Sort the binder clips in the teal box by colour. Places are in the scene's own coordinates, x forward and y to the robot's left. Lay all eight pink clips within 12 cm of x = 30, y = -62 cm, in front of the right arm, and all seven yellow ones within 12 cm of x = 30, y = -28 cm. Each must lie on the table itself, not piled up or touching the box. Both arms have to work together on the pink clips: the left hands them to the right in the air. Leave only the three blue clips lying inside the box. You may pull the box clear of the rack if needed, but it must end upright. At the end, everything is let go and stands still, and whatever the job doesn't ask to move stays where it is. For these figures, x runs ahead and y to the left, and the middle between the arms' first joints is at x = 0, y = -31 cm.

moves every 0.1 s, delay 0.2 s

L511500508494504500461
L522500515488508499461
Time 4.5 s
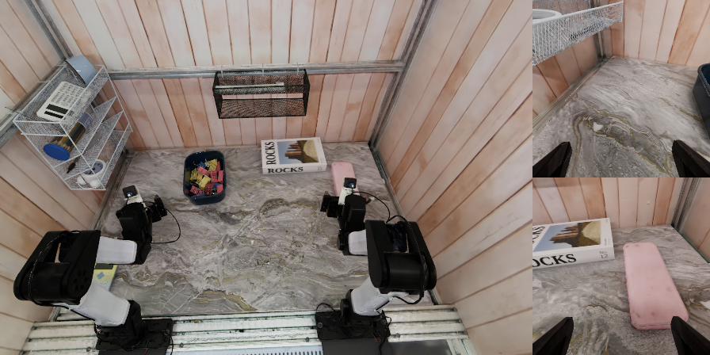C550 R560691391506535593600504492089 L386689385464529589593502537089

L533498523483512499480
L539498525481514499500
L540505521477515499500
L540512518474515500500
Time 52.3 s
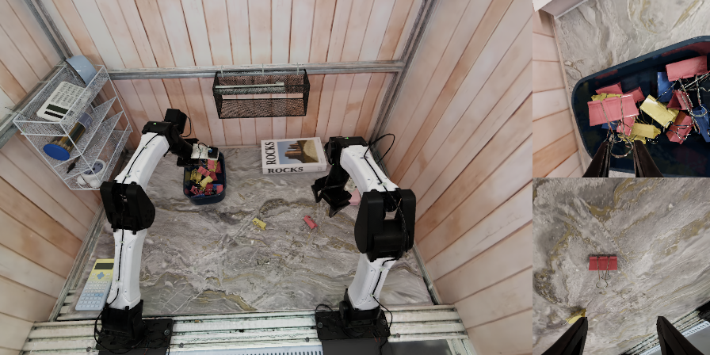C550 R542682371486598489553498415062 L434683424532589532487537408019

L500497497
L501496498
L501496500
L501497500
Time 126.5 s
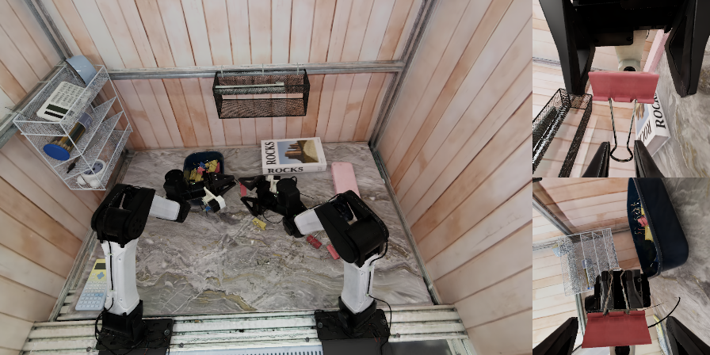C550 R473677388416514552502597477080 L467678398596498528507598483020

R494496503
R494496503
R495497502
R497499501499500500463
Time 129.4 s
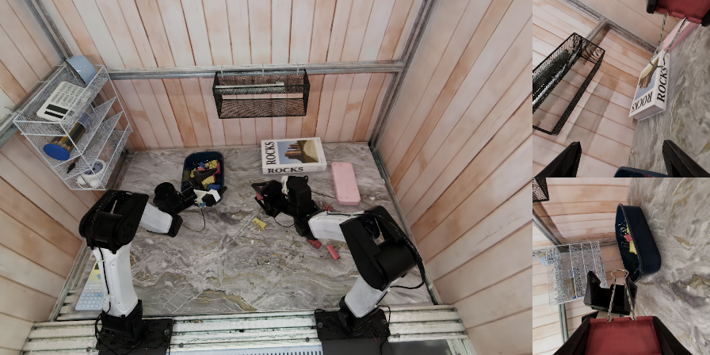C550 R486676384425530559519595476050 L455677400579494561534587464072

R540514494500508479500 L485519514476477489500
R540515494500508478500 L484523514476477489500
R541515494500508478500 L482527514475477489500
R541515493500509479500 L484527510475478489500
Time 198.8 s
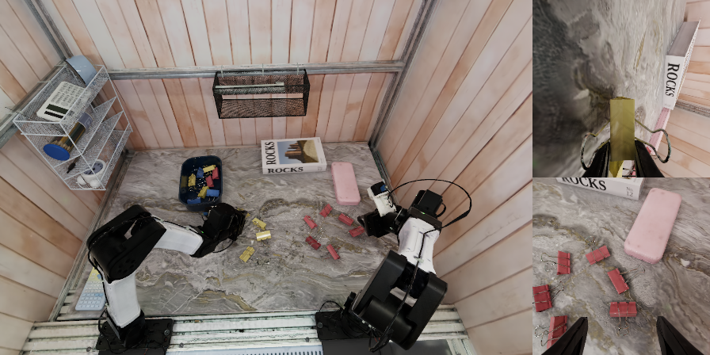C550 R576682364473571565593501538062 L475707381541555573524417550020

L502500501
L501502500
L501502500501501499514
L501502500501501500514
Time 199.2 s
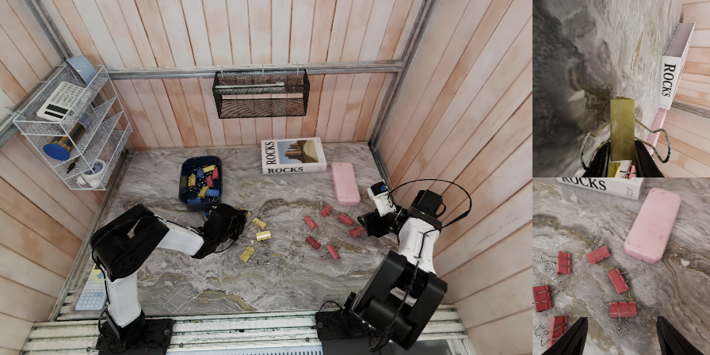C550 R576682364473571565593501538062 L475707381542553574522415548020

L496487494501501500511
L490472489
L481459500500505506500
L477449515501509511500
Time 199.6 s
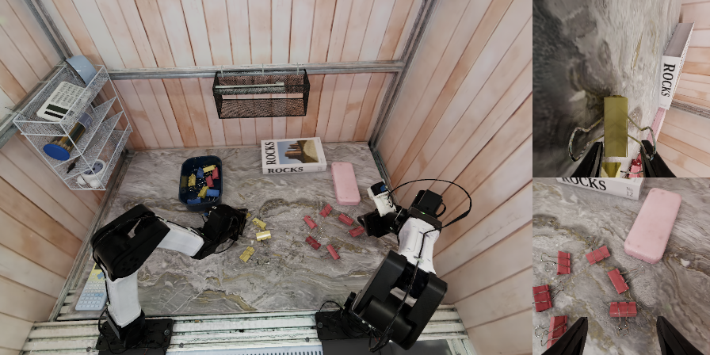C550 R576682364473571565593501538062 L475707381542553574522415548033

L474459526499511516505
L473474528497513519505
L477486519495515520500
L477492517494516520500
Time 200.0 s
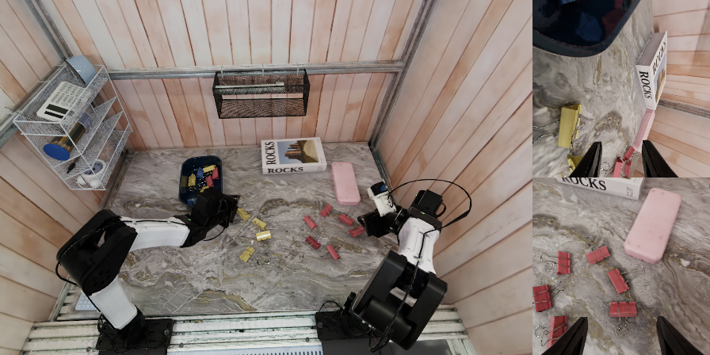C550 R576682364473571565593501538062 L468691387540552575529415544036

L477492519495516519500
L478493521496515518500
L477501522495516520500
L475508522494518522500
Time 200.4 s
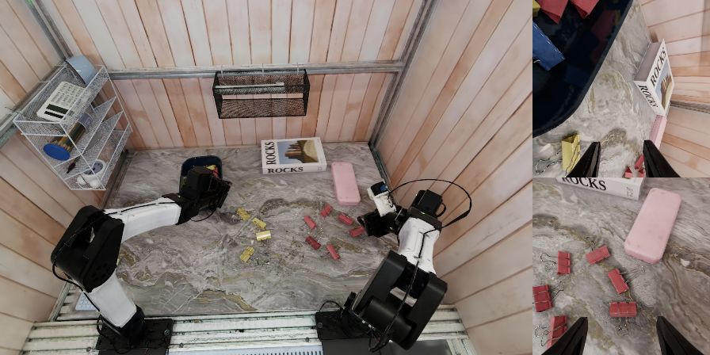C550 R576682364473571565593501538062 L460685397538560571547422541037

L482509512494515517500
L481509513495515517500
L480509516495515518500
L483507517496514515500
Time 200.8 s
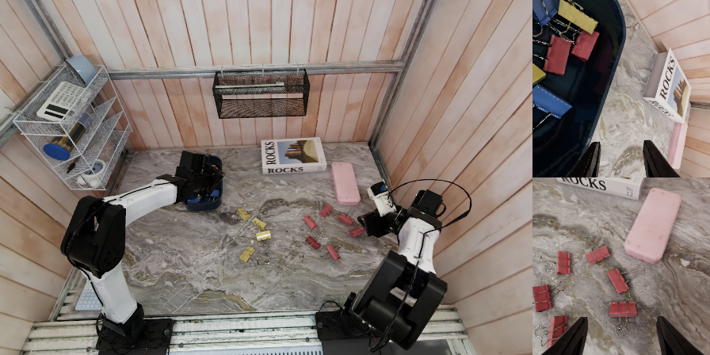C550 R576682364473571565593501538062 L451685407533568566564432537037

L478507520496514516500
L475509520495514517500
L479508519496513515500
L477509518496513515500
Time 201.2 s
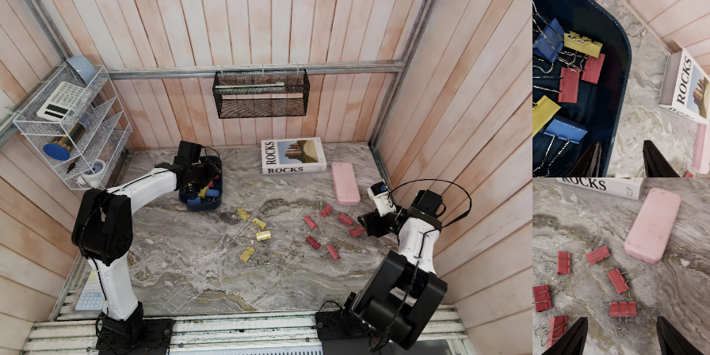C550 R576682364473571565593501538062 L446687415529574561577444531037

L478510515495513515500
L479508518495513515500
L484506510496510511500
L486506505496509509500
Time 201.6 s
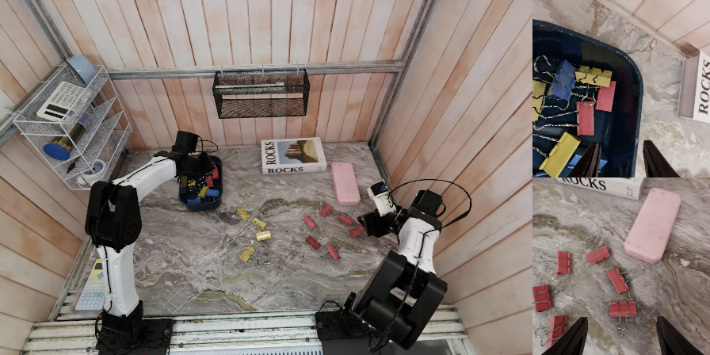C550 R576682364473571565593501538062 L439689424524578557587456523037

L487506502495508508500
L487504507496507508500
L487504507497506507500
L488504503497505507500
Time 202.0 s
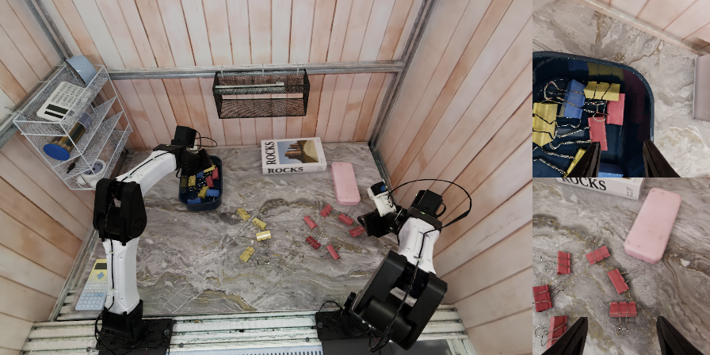C550 R576682364473571565593501538062 L436691428522581554592464517037

L489504502497504506500
L489502503497504505500
L489502504497503505500
L488502504497503505500
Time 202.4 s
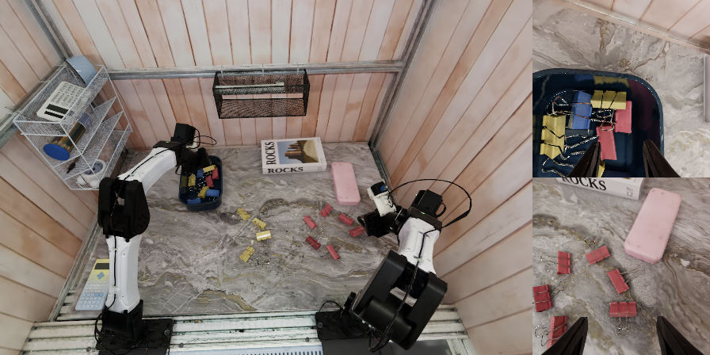C550 R576682364473571565593501538062 L434692430520582553594469513037

L490502501497502504500
L493502498497502503500
L494502496497501502500
L495501497497501501500
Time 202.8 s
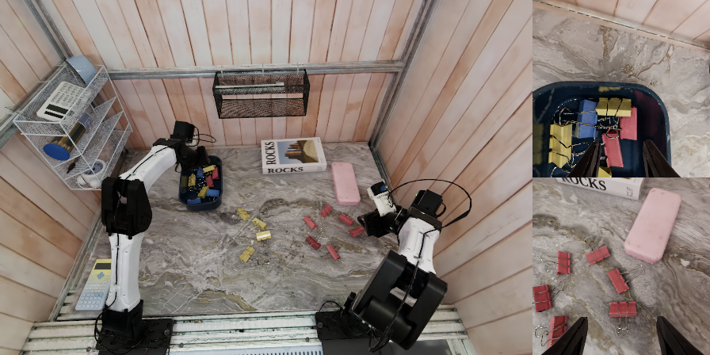C550 R576682364473571565593501538062 L432692432518583553595472511037

L495501497
L495500498
L496500498
L498501498
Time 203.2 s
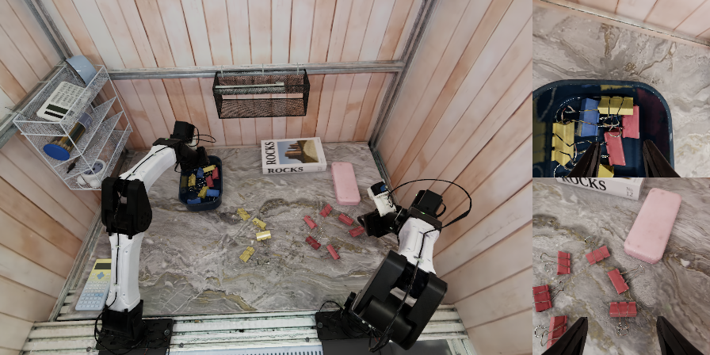C550 R576682364473571565593501538062 L432692432517584552596473511037

L500501498
L502501499
hold
hold
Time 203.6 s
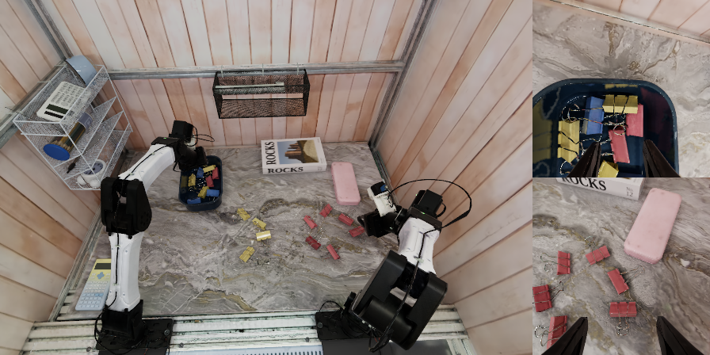C550 R576682364473571565593501538062 L430692432517585550596474512037

hold
L501498501
hold
hold
hold
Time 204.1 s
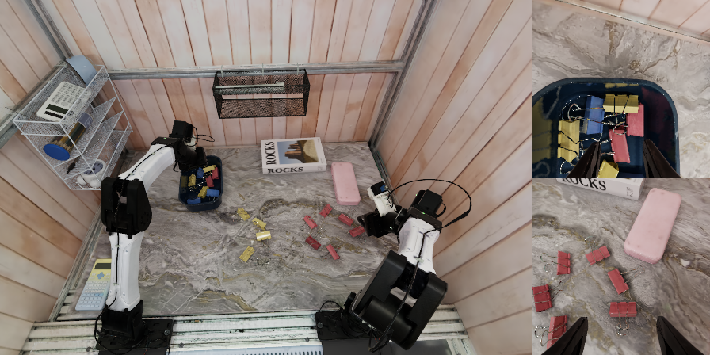C550 R576682364473571565593501538062 L430692432517585550596474512037

hold
L499509503501502495500
L497517506501504491500
L496518507501504491500
L498520507500503494500
L503518507501502497500
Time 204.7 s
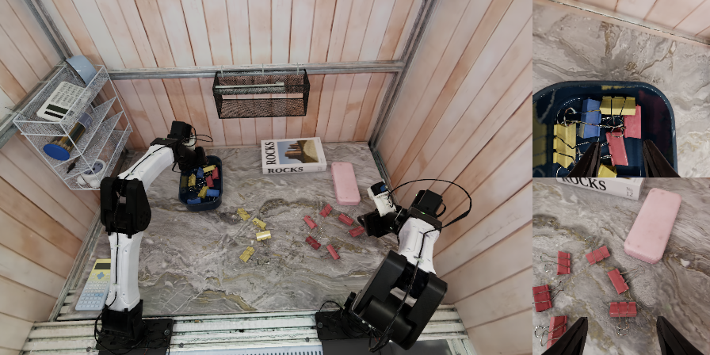C550 R576682364473571565593501538062 L430694433522584550595470510037

L506511505501502498500
L506505503
L505501502
L504499502
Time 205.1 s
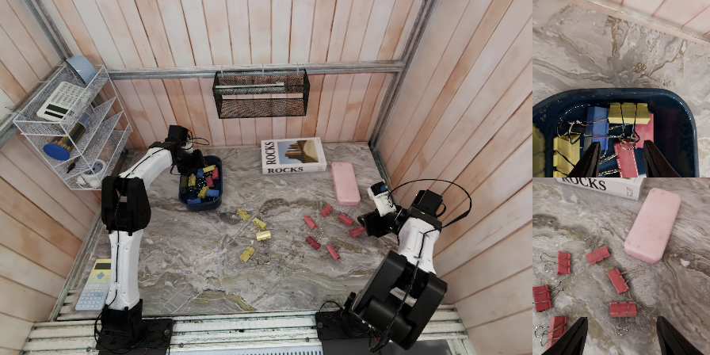C550 R576682364473571565593501538062 L428699434525583549594467510037

L504499502
L504500502
L505504503
L505508503
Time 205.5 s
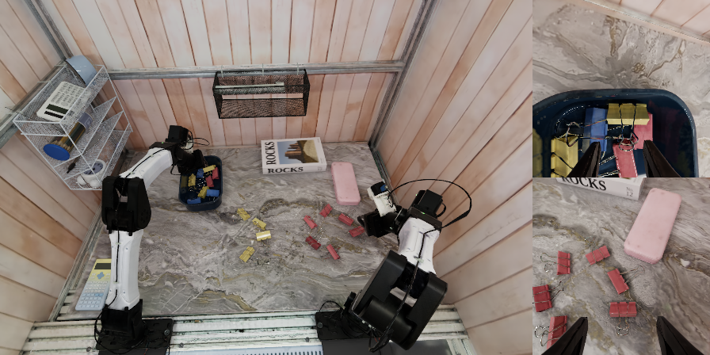C550 R576682364473571565593501538062 L428699435525583550594466509037

L504509502
L502509503
L502508504
L502505505
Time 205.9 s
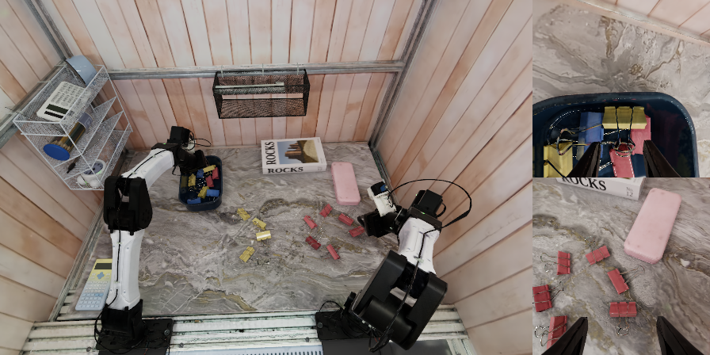C550 R576682364473571565593501538062 L430700435526583550594466508037

L503504506
L503503507
L502502506
L501501504
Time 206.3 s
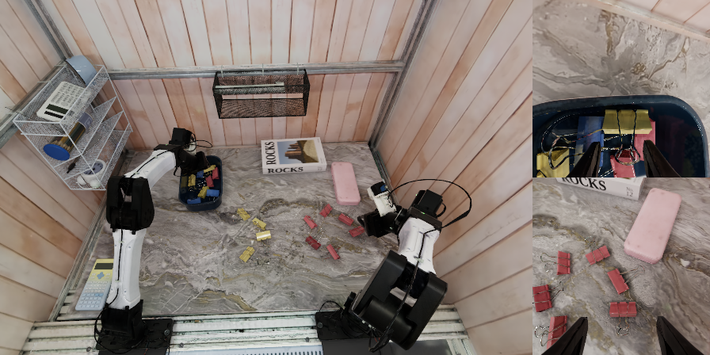C550 R576682364473571565593501538062 L430703436526583550594466508037

L501500502
L500499502
L500499502
L500499502
hold
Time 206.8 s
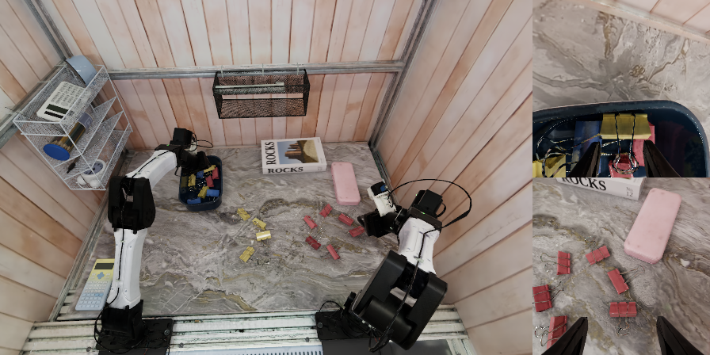C550 R576682364473571565593501538062 L431704437526583550594466508037

hold
L500500500500499500472
L499501499500499500472
L499501499500499500486
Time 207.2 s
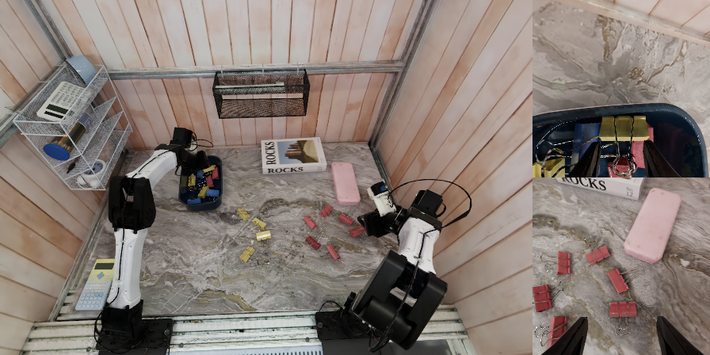C550 R576682364473571565593501538062 L431703438526582550594465507030

L499501499500500500490
L499501499500500500490
L499501499500500500490
L498492498
L497483496
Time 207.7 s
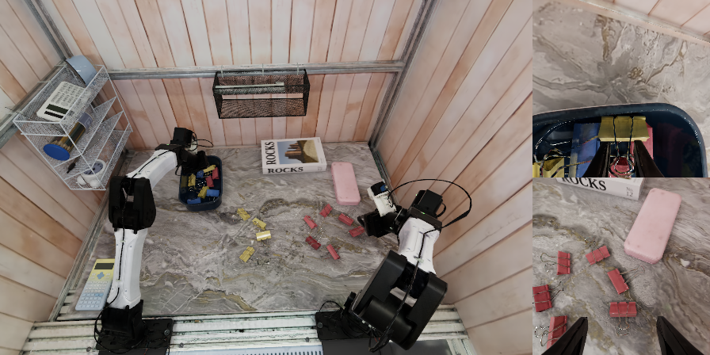C550 R576682364473571565593501538062 L431703438526582551594465507020

L496472491
L496461487
L495448479
L495438475
L496433471
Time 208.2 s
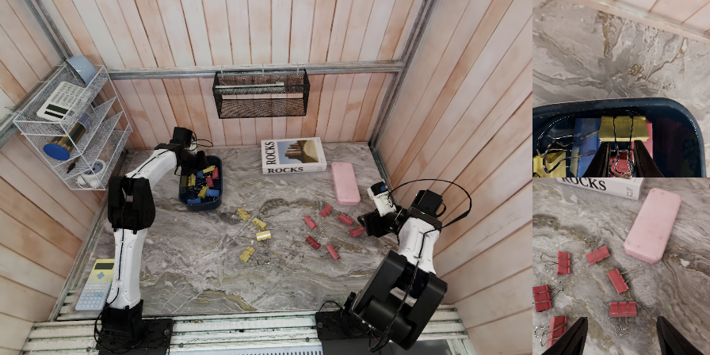C550 R576682364473571565593501538062 L431702436526583549594466508020

L496436470
L497455477
L499473484
L499488489
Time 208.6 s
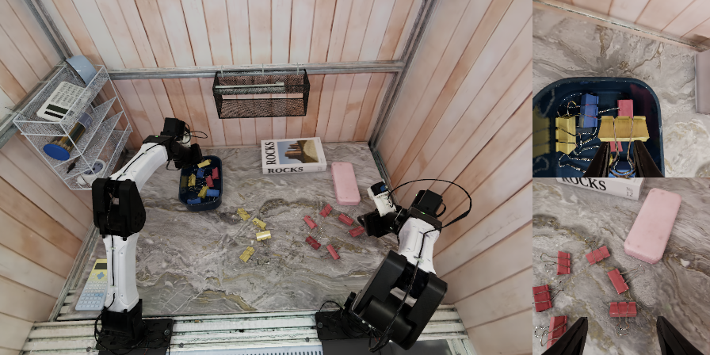C550 R576682364473571565593501538062 L430685430526582551593465507020

L500492491
L500491492
L500490494
L500489495
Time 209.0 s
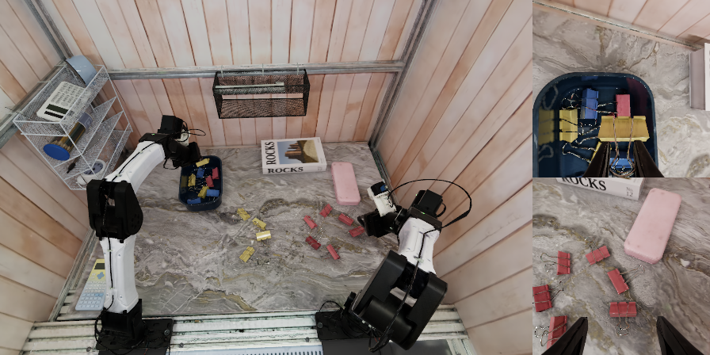C550 R576682364473571565593501538062 L430683428526582550593465508020

L500488497
L500489498
L500492500
L500498500
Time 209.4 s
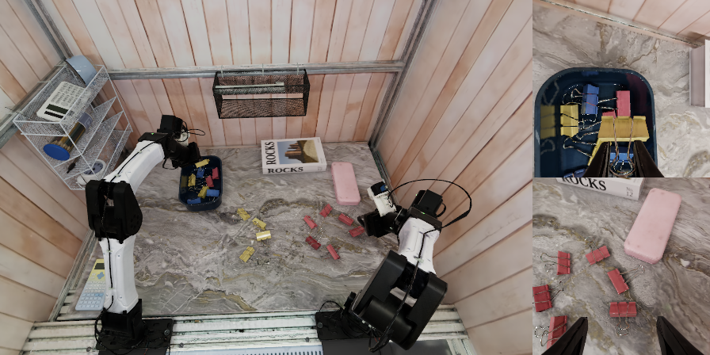C550 R576682364473571565593501538062 L430681426526583550594465508020

L500502500
L500503501
L500503501
L500503500
L500502501
L500502501
L500502501
L500502501
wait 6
L505502486501503502490
L509503472502506503490
L510501471503507503490
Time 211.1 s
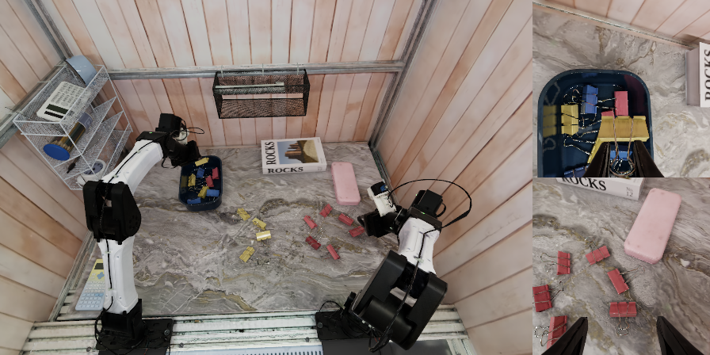C550 R576682364473571565593501538062 L430680426527582550593465507020

L512486472508509503490
L512478476513510503490
L511481469512511504490
L513484467512512505490
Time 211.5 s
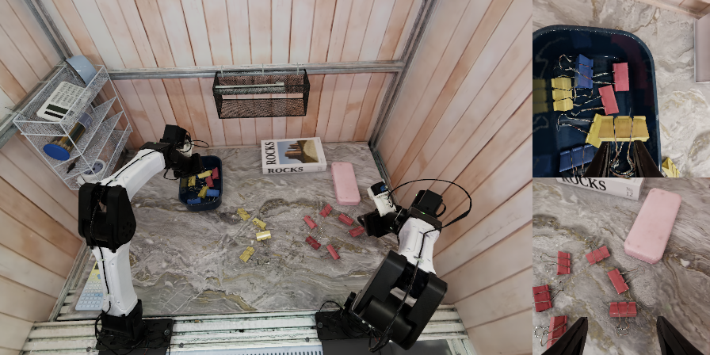C550 R576682364473571565593501538062 L433686414527585545595468503020

L514485467513512505490
L513487469512512505490
L512486469512512505490
L512485469513511505490
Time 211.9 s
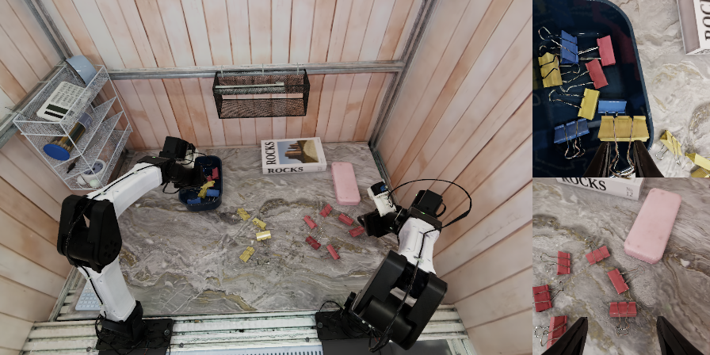C550 R576682364473571565593501538062 L438684400529584547596472490020

L511487469512511505490
L512488467512511505490
L512490468512510505490
L511493469511509505490
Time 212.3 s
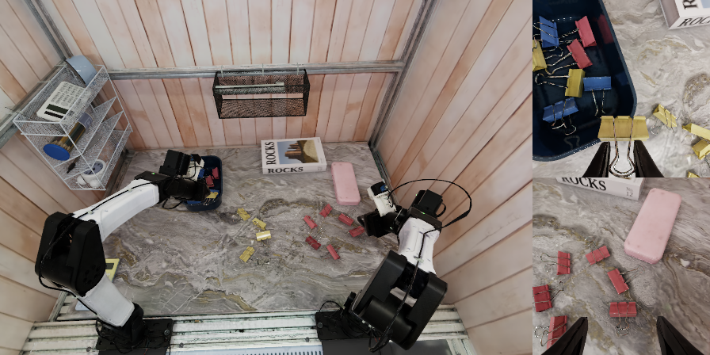C550 R576682364473571565593501538062 L443683388531582549595478476020

L511497468510509505490
L510500469509508504490
L509503468509508504490
L510505468509508504490
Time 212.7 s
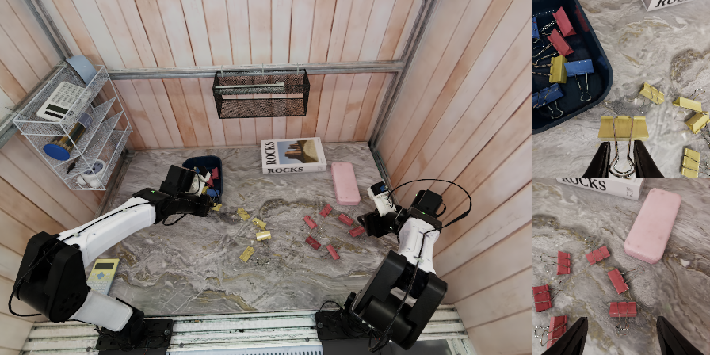C550 R576682364473571565593501538062 L448683375532580550592485465020

L510506468509508504490
L510506470509507504490
L512505470510508503490
L515504471510508501490
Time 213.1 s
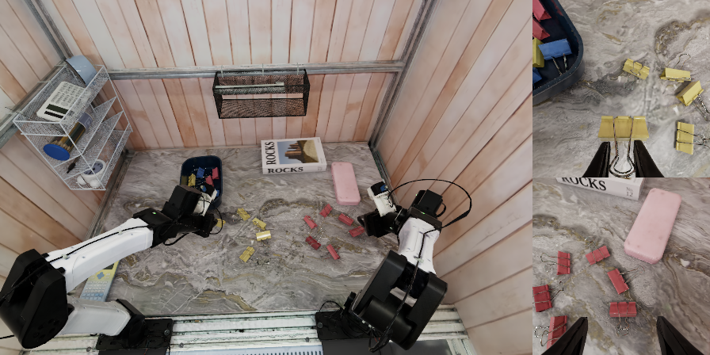C550 R576682364473571565593501538062 L452687362534580550589491455020

L516503472510508500490
L514510476509507499490
L512517478508506499490
L509518484506504499490
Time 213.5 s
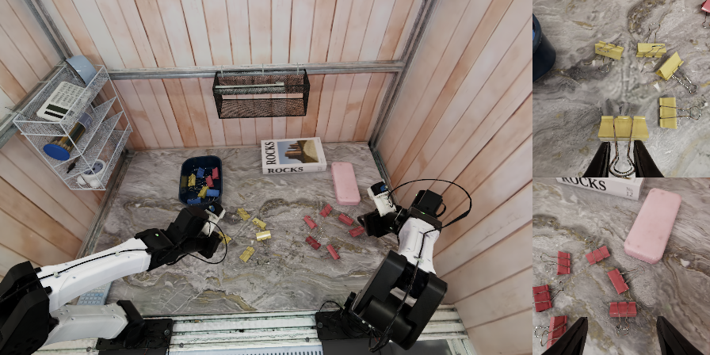C550 R576682364473571565593501538062 L457691349537578550582497443020

L504520490504502500490
L501522497503499499490
L498523500502498500490
L497520499501498501490
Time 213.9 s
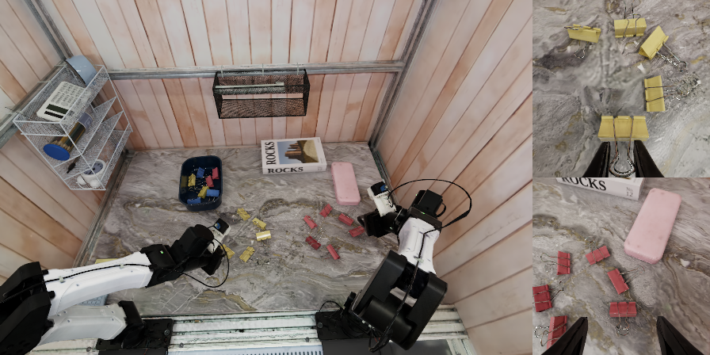C550 R576682364473571565593501538062 L459699342539578549578500438020

L500508502
L502500504503499498490
L501499504
L500501503
